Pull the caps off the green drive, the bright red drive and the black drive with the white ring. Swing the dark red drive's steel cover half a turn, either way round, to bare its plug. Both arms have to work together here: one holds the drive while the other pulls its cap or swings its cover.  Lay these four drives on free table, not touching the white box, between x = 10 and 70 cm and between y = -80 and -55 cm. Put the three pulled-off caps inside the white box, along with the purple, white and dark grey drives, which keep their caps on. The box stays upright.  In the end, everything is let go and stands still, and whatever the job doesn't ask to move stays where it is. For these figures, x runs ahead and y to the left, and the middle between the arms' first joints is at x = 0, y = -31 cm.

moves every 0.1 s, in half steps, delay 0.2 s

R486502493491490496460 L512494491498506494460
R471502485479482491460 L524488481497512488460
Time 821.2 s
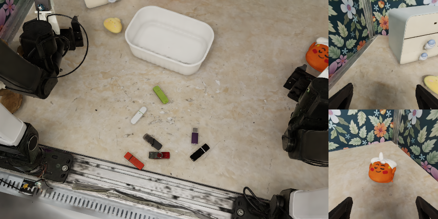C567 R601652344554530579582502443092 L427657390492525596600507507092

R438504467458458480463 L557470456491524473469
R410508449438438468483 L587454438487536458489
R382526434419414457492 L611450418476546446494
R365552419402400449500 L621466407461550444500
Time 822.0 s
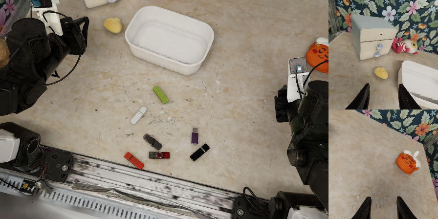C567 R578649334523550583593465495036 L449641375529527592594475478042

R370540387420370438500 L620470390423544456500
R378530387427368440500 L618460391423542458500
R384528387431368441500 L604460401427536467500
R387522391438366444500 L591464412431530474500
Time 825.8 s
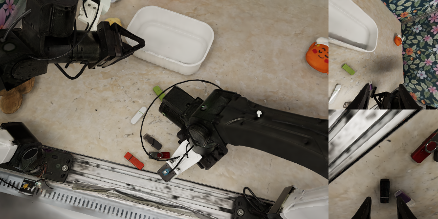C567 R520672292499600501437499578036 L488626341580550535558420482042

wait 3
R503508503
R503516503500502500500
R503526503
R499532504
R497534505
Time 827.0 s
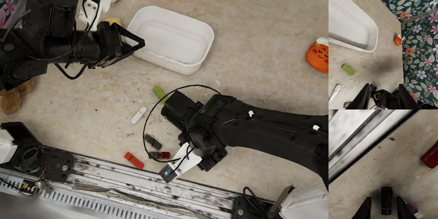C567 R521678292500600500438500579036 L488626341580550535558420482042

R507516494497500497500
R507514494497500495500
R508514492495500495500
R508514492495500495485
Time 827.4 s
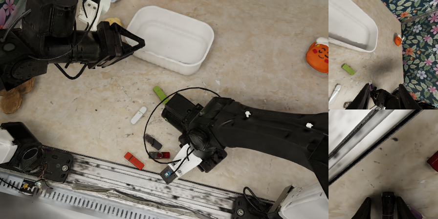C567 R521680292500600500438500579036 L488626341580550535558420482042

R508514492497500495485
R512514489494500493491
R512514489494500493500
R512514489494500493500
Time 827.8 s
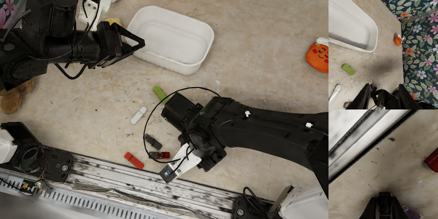C567 R521680293500600500439500579022 L488626341580550535558420482042

R511514487494500493500
R511512487494500493479
R512510489494500493479
R503486495497500497485
R494464502501500502485
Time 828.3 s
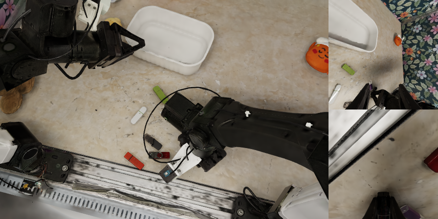C567 R521680293500600500439500579016 L488626341580550535558420482042

R494448518500526506485
R489434536501552512490
R486428559497594519490
R487432569490624525490
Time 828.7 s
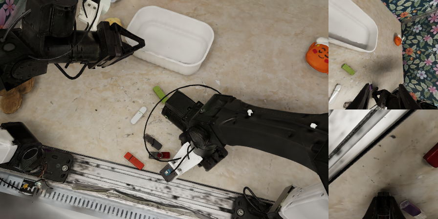C567 R521677294500600500442500582016 L488626341580550535558420482042

R486436574483646529490
R482440575479656530490
R478446574471658532490
R476450576465660534490
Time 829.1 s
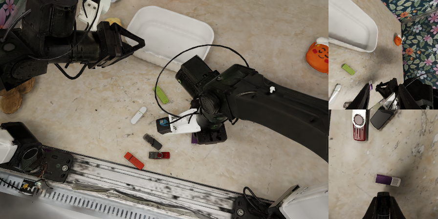C567 R519667308489599502498498600016 L488626341580550535558420482042

R477450578462660537490
R475448581460662537490
R472446584455660541490
R473444588451660542490
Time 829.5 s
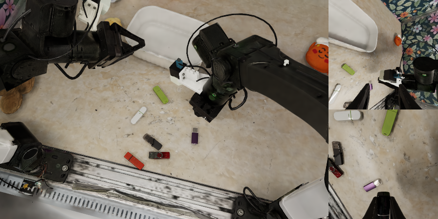C567 R519660323476597502568515572016 L488626341580550535558420482042

R474444591447658545490 L512508505
R474444591446656545490 L523516510
R475444593440654549490 L556536525
R474444598439652553490 L584554538
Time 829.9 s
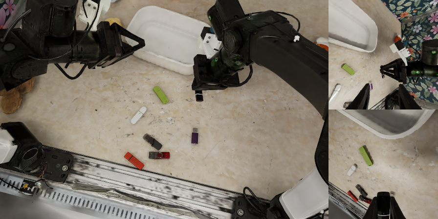C567 R520654339463592506593538499016 L488626341580550534558420482042

R475446595443640552490 L597558547
R477448588447626549490 L596548552502494493500
R477454570459596540490 L578520548507492488500
R480460557469570533490 L567500543509492485500
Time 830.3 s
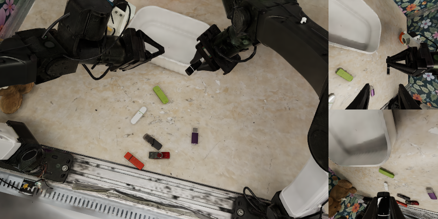C567 R521649352451586513557543430016 L499637345578555530561423483042

R483470539483544523490 L548492533507494488500
R487476528491526515490 L538494525506494490500
R488480524499514511490 L527502518502496493500
R490482523504508507490 L522508513501496496500
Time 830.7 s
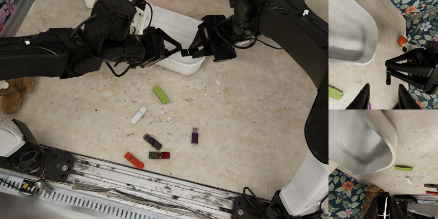C567 R521647357446582516524534409016 L509640350579552532559422481042

R489482521506504507490 L515508509
R491484521505504505490 L512506505
R490484519505502505490 L507504504
R493490514 L507506504
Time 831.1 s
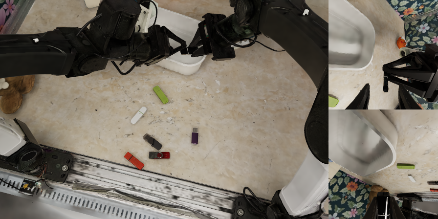C567 R520646357445582517520533408016 L511640351580551533558421481042

R497496505 L507506504
L505506505
L505506503
L503504503
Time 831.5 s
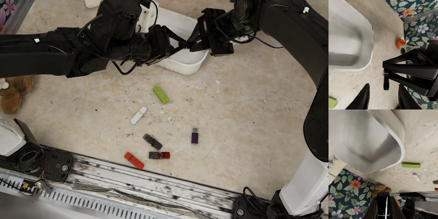C567 R519645360443580519518535408016 L511640352580550534558421481042

hold
hold
hold
hold
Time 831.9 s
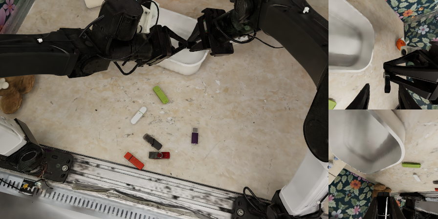C567 R519645360443580519518535408016 L512641352580550534558420482042

L506498500500500500494
L511496503500500500494
L511496503500500500486
L505498503500500500489
L500502500498500501494
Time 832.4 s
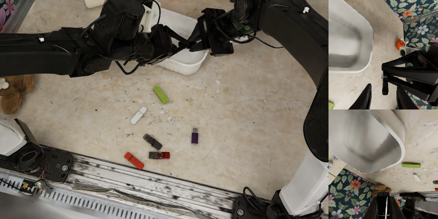C567 R519645360443580519518535408016 L513640352580549535557420482034

hold
hold
hold
L499502498501500502474
L499502498501500502474
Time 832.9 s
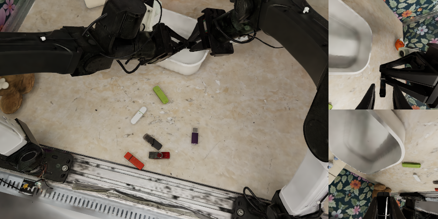C567 R519645360443580519518535408016 L514640353580549535557420482026

L498502499501500502491
L501498498500502500495
L501498498500502500495
L499498498500502500495
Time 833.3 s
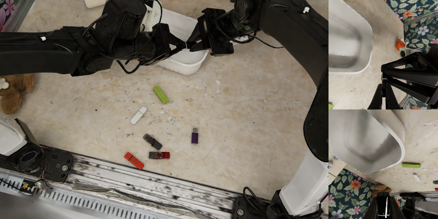C567 R519645360443580519518535408016 L513640353579550535558420482006

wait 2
L495496497
L491492496
L477484490
L463476485
L456472480
R505502505 L455472479
R510504508502504493490 L467478484
R503500505 L477496490
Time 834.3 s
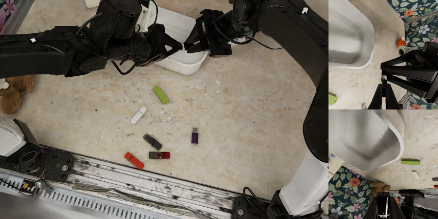C567 R518645359442579518519534408016 L510638350579551534558421483006

L480522493495500505495
R496496501 L480530495496500507495
R496496501 L483528496496498507495
R496496501 L484522496497498505495
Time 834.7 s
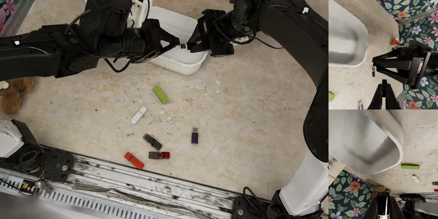C567 R520645359445581519518535408016 L509633349581547535555419480006

R496496501 L491508498
R496496501 L496498501
R496496501 L499494502
R496496501 L501494502
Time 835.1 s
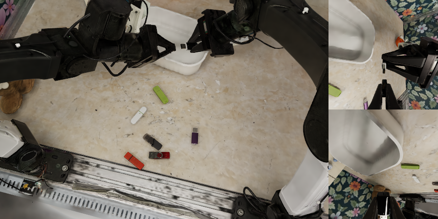C567 R520645359445581519518535408016 L507637349579550534558421482006

R496496501 L501496502
R498496501
R499496502
R513504493501500498490 L502502508493496504495
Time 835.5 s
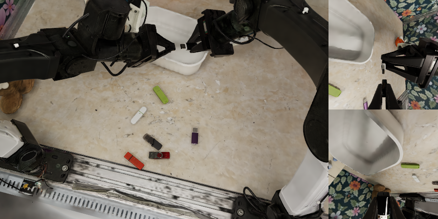C567 R520645359444581519518535408016 L507636349580550534558420482006

R525510485504500493490 L504506515484492510495
R564528461505500478490 L507514535463478526495
R598540440506500467490 L515522556444464539495
R625544424507498457490 L510548570428448556495
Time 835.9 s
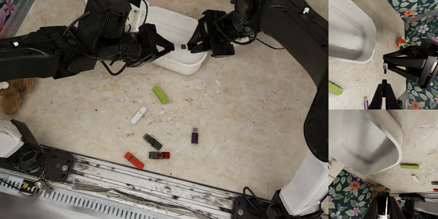C567 R521647358445581518519534408016 L507636350578553534560421485006

R639546421508496452490 L495578567417438569495
R643554415503492448490 L480614557413432580495
R646562411499488447490 L467636548413430589495
R645566407492484446490 L456660530422436588495
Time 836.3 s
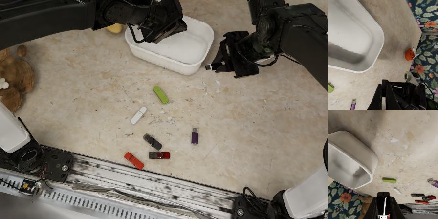C567 R539653347459589520523531408016 L515636364558576530574435520006

R647566404486480448490 L446672516431442586495
R642566403483478451490 L437664489446458572495
R642568403480476454490 L440644476461470556495
R623566410477476460490 L447602470473482540495
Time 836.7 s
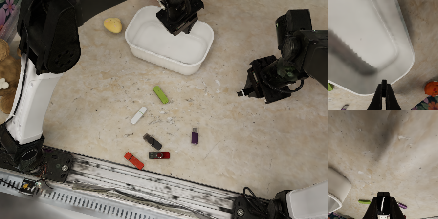C567 R560662335479597514532521408016 L518657375523597512579474556006

R608562421479476466490 L464566480484488527495
R571554447485478475490 L476540488490490519495
R544556464489482482490 L479530491493492514495
R523548477493486487490 L481524490493494514495
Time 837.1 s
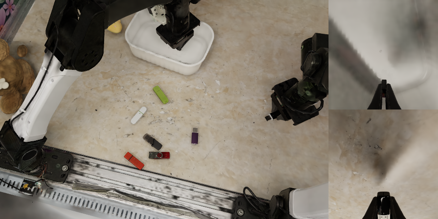C567 R578671323494600504541506409016 L513671373507600502577493563006

R514540484495492489490 L481524490493494514495
R511526487496494491490 L481526490493494514495
R509518485496496493490 L481524490493494514495
R508514483494498493490 L481524489493496512495
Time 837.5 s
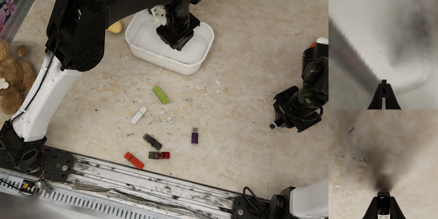C567 R581677321497600502546503411016 L513671373507600502577493564006

R507514480494498493490 L485516489494496510495
R507514478492498494490 L490506494497498505495
R507514478492500494490 L495502497
R504510483495500495490
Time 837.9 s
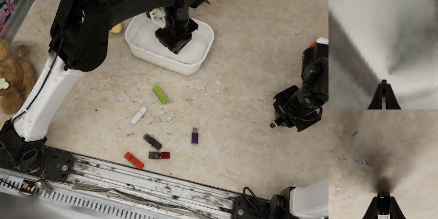C567 R582677322498600503546504411016 L511674372502600499575499566006

R503506489
R503504495
hold
hold
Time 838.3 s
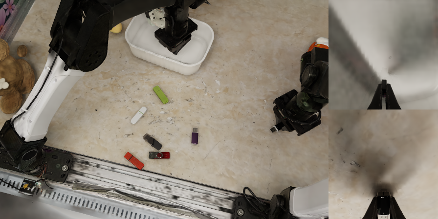C567 R582679320500600500547500411016 L510674372501600499575500566006

hold
hold
hold
R498496499498500501514 L500498500500500500519
R498492499500500500514 L500494500500500500519
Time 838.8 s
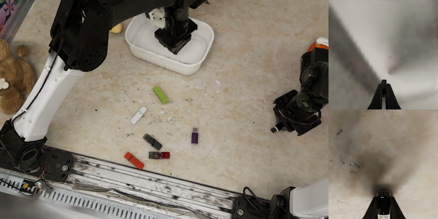C567 R582679320501600500547500411016 L510674372501600499575500566006

R500480500500500500520 L500480500501500498514
R501466502500500500508 L500466500503500497500
R473452509504484499500 L497430497508502490500
R448438522510468497500 L494394493512502484500
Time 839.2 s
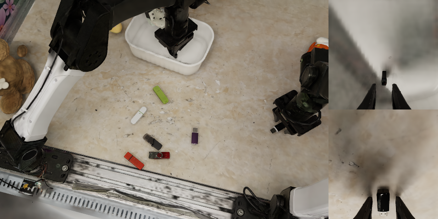C567 R582679319500600499547499411035 L510674372501600499575500566024

R398434537515438496500 L481356482520508472518
R366438543519418495500 L475328475527512460518
R345448546519406495500 L456328458536522447510
R343452549521402494500 L450338449543530435500
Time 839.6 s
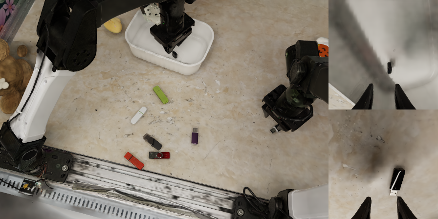C567 R574673321501600502559501419036 L508667370503600501575497566032

R342454553524402496500 L438364437554540430500
R341462558526402495500 L440376435563546426500
R339470558526400495500 L441390433576552427500
R336472559528398497500 L441396433585554428500
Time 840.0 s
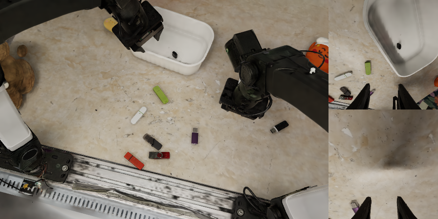C567 R542666327499599512594505468036 L491645356529594516578467554041

R334476561531398498500 L449406439587552438500
R334482561531400500500 L454410444588550448500
R365502553527418501500 L478422462572542461500
R394518546523434502500 L491436473559534472500
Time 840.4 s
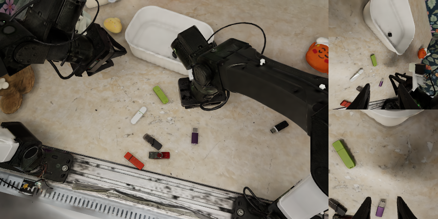C567 R515665333493598520598503520036 L474636342559572535570432521041

R436526533517460504500 L509448487539526482500
R459524527514476505500 L515462496526518487500
R469508525510488508500 L516464500520514489500
R477502516508492506500 L515466502518510489500
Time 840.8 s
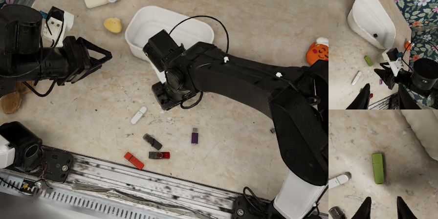C567 R501670336488597523587499549036 L470631337571556542563422497041

R484500508505496505500 L513466503518508489500
R485498506503496505500 L514466505516508490500
R487500505 L511470503514506490500
R488498503 L509478502511504493500
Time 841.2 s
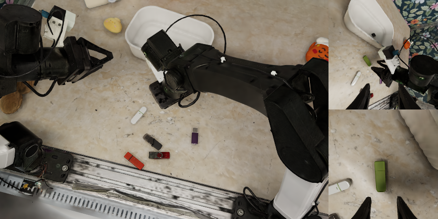C567 R499670338485596526586499552036 L471630337573554541562422493041

R490500503 L505484503507502496500
R492500500 L502492501
R493502498
R495502497
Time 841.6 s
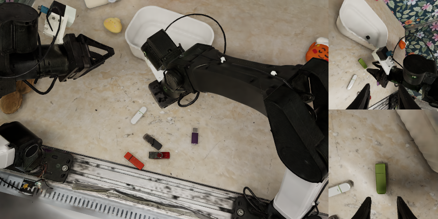C567 R499670339484595527585499552036 L472627338576550542559420488041

R497502497
hold
hold
hold
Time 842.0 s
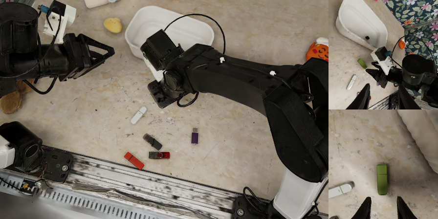C567 R498670339484595527585500553036 L472627338576549542559420487041

R497506503
R493512506
R488518511500498500500
R484518519502496501500
R486520516
R489522515
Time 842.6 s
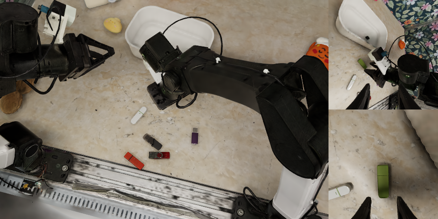C567 R498673338484596525585500553036 L472627338576549542559420487041

R493518512505498503500
R497520505502500499500
R504520499498500499500
R507518494495500497500
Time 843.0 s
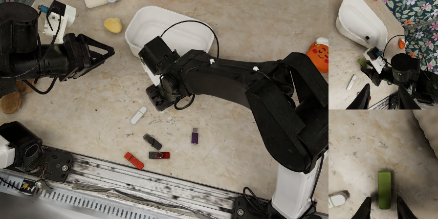C567 R496678339484595526584500555036 L472627338576549542559420487041

R508514492
R510516491495500495500
R510516491495500495486
R510516491495500495486
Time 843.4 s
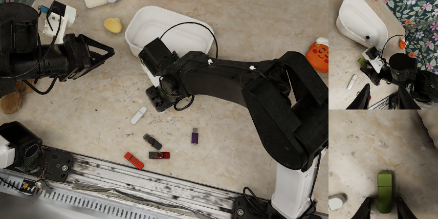C567 R496679339484595525584500555036 L472627337576550542559420487041

R512516491495500495492
R512516489495500495500
R512516489495500495500
R512516489495502495500
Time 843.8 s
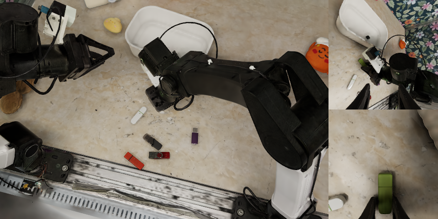C567 R496679340483595525583500555023 L472627337576550542559420487041

R512514491495502495477
R512512489495502495477
R507488494498502499483
R499464498502500501483
R506420500499486504483
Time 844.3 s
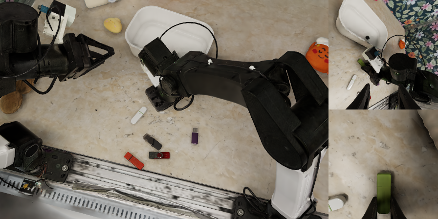C567 R496679340483595525583500555018 L472627337576550542559420487041

R512378505498470507490
R525346526501434520490
R531324556509408535490
R542340566525388547490 L514504505
R539366554534376551490 L529508509500502500500
